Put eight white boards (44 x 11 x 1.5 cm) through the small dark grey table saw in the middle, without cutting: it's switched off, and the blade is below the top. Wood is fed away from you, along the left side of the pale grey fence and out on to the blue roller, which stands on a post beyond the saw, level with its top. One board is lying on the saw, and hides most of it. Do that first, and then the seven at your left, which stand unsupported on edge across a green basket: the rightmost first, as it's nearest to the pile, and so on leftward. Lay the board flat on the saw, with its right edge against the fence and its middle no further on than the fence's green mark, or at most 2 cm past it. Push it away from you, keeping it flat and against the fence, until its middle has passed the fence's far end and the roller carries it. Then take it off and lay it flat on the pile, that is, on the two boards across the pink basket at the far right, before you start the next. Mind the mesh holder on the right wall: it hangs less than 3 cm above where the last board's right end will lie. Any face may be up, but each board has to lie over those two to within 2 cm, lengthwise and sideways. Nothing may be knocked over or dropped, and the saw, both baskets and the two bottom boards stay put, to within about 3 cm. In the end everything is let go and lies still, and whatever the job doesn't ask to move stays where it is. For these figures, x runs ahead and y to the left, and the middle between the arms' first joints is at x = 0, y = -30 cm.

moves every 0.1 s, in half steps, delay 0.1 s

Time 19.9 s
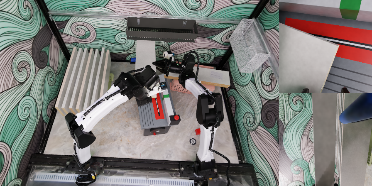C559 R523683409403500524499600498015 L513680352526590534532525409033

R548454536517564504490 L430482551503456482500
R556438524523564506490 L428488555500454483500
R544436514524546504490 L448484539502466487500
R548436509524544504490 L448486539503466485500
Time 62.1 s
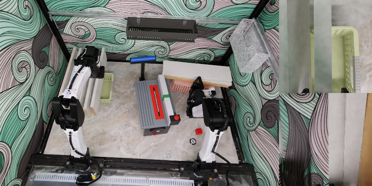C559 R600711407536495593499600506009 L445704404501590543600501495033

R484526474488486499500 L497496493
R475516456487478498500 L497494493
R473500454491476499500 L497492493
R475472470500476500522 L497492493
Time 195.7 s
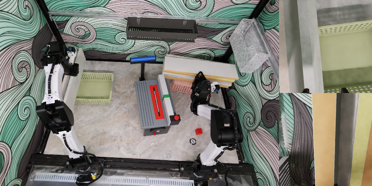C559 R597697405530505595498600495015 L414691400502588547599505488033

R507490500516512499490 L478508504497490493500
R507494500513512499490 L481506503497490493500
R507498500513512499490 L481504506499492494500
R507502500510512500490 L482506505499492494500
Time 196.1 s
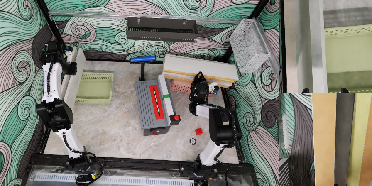C559 R596698405533503594499600497015 L411692402501588547600504491033

R507502500508510499490 L484506501497492493500
R507502500508508499533 L488504499499494494500
R507502500507508500533 L492502497499494494500
R507504500506506499526 L496502495499496494500
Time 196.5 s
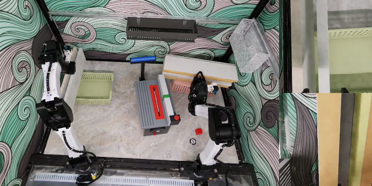C559 R596696405535499594499600501034 L409692403500589546600503493033

R506524502496506499500 L496502495499496494500
R506526502496506499500 L496504495499496494500
R506524502494504498500 L496504495499496494500
R504524501494504498500 L498504496
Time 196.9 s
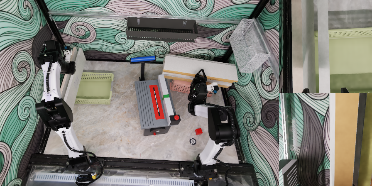C559 R597695405537496593499600505048 L408692403500588547600503494033

R503524502491502499500 L501504496
R502524501491500499500 L502504497
R499522502491500499500 L502504497
R498522503491498499500 L502504497
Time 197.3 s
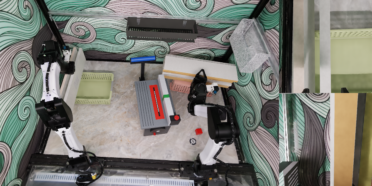C559 R597695405538495592499600506048 L408692403501588547600501496033

R499520502491498499500 L501504496
R499518502493498500500 L501502496
R496514502493498500500
R496510502
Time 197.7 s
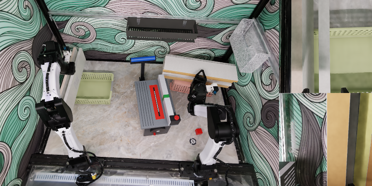C559 R597697405538497592499600504048 L408693402502589546600500496033

R497506500 L500496500
hold
hold
R500496500
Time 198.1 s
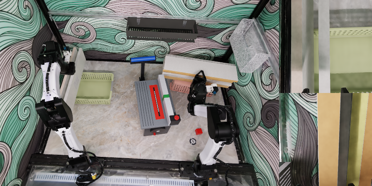C559 R597698405538499592499600501048 L408693402502589546600500496033

R500494500
R498494499
R497494500
R498496499
R500494500
R500494500
R500496500
R500500483503496500500
R501504467500494500500
R501506450
R503498443
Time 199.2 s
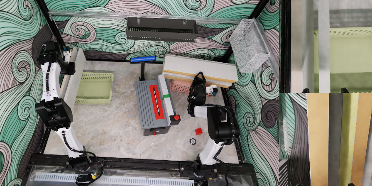C559 R597701403536502593500600498048 L408693402502589546600500496033

R504486459507498500462
R505484479507500500462
R504484491507500500480
R506488492507502500500
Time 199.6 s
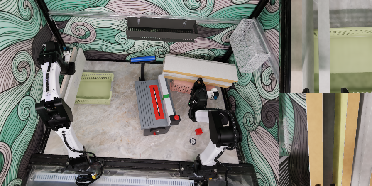C559 R596701398534502594500600498010 L408693402502589546600500496033

R506488492507502500500
R506490492
R507498500 L500506500
R509504509 L498516499
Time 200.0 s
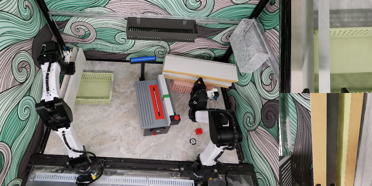C559 R597700397535500594499600500009 L408693402502589546600500496033

R508504520 L497526500
R505508531 L497530505
R504508537 L496526509
R504510537 L495522511
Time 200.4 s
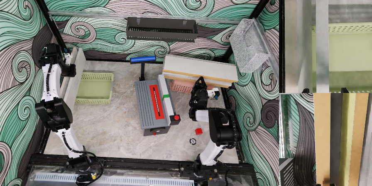C559 R598699399536498593499600503009 L409697401502590544600500496033

R503512534 L495516511
R503514534 L495516511
R502516536494498498500 L496514509
R502518536493498500500 L496514509
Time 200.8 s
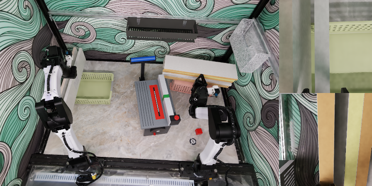C559 R599698402536496593499600504009 L409701401502590544600500496033

R502518536493498500500 L496512509
R502520536493498500500 L496510509
R501522530493498500500 L497508508
R499522526493498500500 L495506507
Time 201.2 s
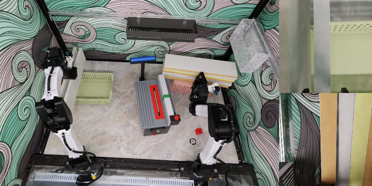C559 R599698406536496593499600504009 L409703401502589545600500496033

R496522512493498500500 L497502505
R494522501493498500500 L497502505
R484510477491488499500 L497500505
R475502458491478499500 L498502503
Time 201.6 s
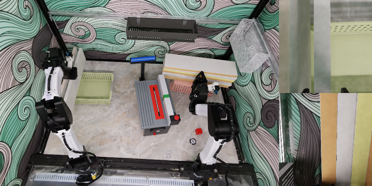C559 R599698407535496593499600504009 L408703402502589545600500496033

R475490456494476498500 L498502503
R477472467498476499521
R476478478497478498521
R477492481493480500511
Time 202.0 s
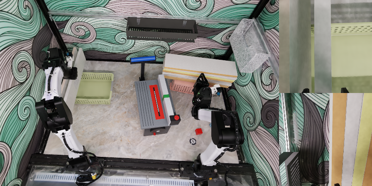C559 R597694400526496597499600504024 L408703402502589546600501496033

R479498485491482499500
R481502489491484499500
R484506489491486499500
R485508490491488499500
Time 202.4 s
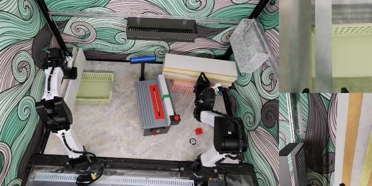C559 R594690397518496598499600505029 L408703402501589546600501496033

R487506491491490499500
R487504491493490500500
R490506493493492500500
R493510495493494500500
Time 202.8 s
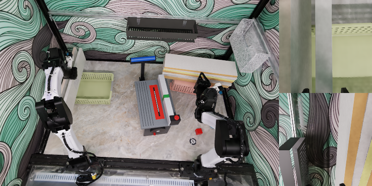C559 R593688396513496599499600504029 L408703402501589546600501496033

R497514498493496500500
R498516499493498500500
R498514499493498500500
R498514499493500500500
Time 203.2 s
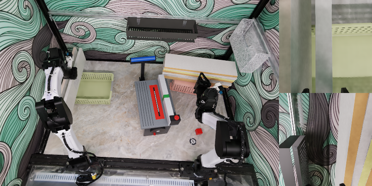C559 R592689395512497599499600503029 L408703402501589546600501496033

R498510499
R500506500
R500504500
hold
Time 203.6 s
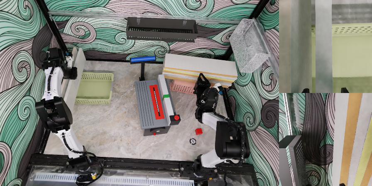C559 R592690395511500599499600500029 L408703402501589546600501496033

hold
hold
hold
L500500500500500500468
L500500500500502500468
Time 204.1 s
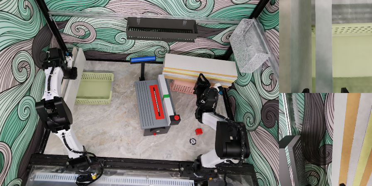C559 R592690395511500599499600500029 L408703402501589546600501496024

L500500500500502500486
L501500498498500499486
L501500498498500499486
L503474500
L503448500500500500490
L508420499
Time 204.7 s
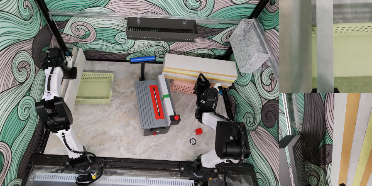C559 R592690395511500599499600500029 L408703401502589545600500496015

L511396508506500502490
L509410516512502504490
L505438518513500502490
L504470515509500501490
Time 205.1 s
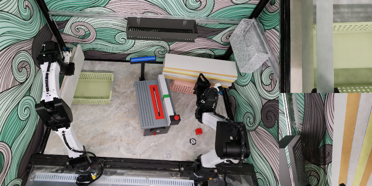C559 R592690395511500599499600500029 L408692400502590543600500496015

L504478515507500500490
L501474523510500502490
L501470530515500503490
L499470529517500504490
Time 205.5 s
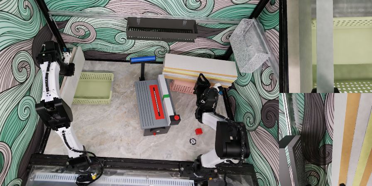C559 R592690395511500599499600500029 L409693398502592540600499496015

L501476523513500502490
L500482517510500502490
L500486510507500500490
L500492507
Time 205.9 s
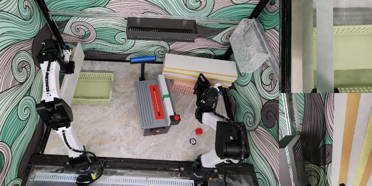C559 R592690395511500599499600500029 L409690401501589545600501496015

L500494503
L500496500
hold
hold
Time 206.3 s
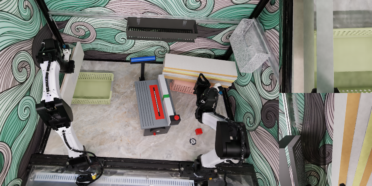C559 R592690395511500599499600500029 L409689402501589546600501496015

hold
L521492488501500488490
L540486474502498477490
L561476457501498467490
L577468442500498458490
L589456433502498455490
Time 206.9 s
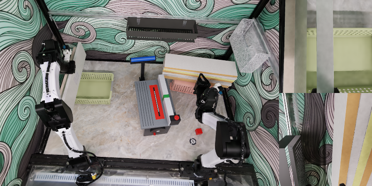C559 R592690395511500599499600500029 L413689400508588546600492498015

L595454430502500452490
L585466437498500457490
L583472441498500457490
L584478439496500453490
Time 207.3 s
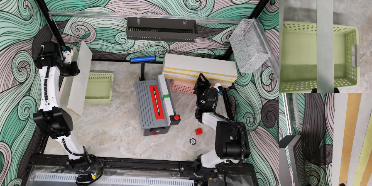C559 R592690395511500599499600500029 L423681392522584550597475499015

L582480438495500455490
L588470440499500453490
L593462440502502452490
L594462442501502450490
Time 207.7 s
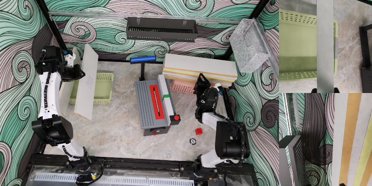C559 R592690395511500599499600500029 L433678384535580549591459502015

L596462443501502450490
L597464445501500450490
L595464447501500450490
L595462447502502448490
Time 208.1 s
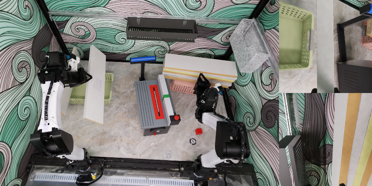C559 R592690395511500599499600500029 L445673376547572552583444503015

L594460449502502448490
L592462452504502449490
L594462456504502449490
L595460459505500450490
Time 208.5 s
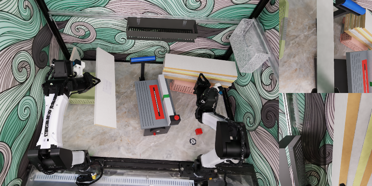C559 R592690395511500599499600500029 L457669368558561554571429504015

L590460462506500453490
L587458466509498452490
L584458471510496454490
L576460478510494458490
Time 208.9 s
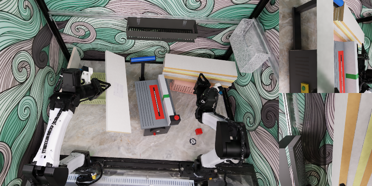C559 R592690395511500599499600500029 L471666360568548555556417503015

L575460484511492459490
L574458488514490459490
L562460495516488463490
L564462496516488463490
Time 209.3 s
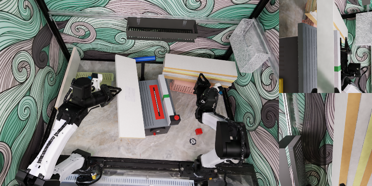C559 R592690395511500599499600500029 L484665353575537554542409503015

L567458498519486462490
L555458504520486465490
L560462505520488468490
L561466511520488468490
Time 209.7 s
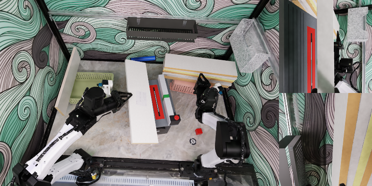C559 R592690395511500599499600500029 L496667348579529554533406504015

L546464518519486472490
L550482523517490475490
L552494527517490480490
L542490527515490481490
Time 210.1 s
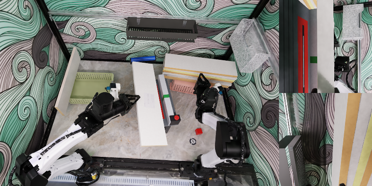C559 R592690395511500599499600500029 L505669347580524555528404502015

L539494525514492483490
L535492520515494481490
L532506520514494488490
L527526517509494494490
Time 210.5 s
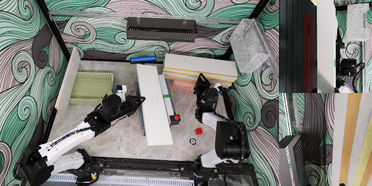C559 R592690395511500599499600500029 L511676348579526556529404504015

L520536509503496509519
L518550503497498525519
L514556500494500540519
L504558501492500553500
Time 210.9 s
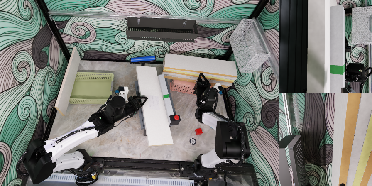C559 R592690395511500599499600500029 L513680350576530557533406505033

L494556498492500560500
L485562497490500566500
L471566492488502570500
L459572489486502573500
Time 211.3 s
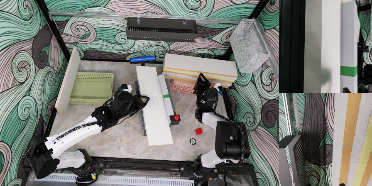C559 R592690395511500599499600500029 L515681350568547556552415508036

L448574483485502575500
L439576482484502579500
L445550471491510576514
L450522463495520574514
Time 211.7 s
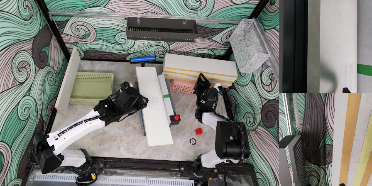C559 R592690395511500599499600500029 L512683348555565552572431510039

L460506453501528564508
L465510449504532561500
L464544440502536567500
L467554438500538570500
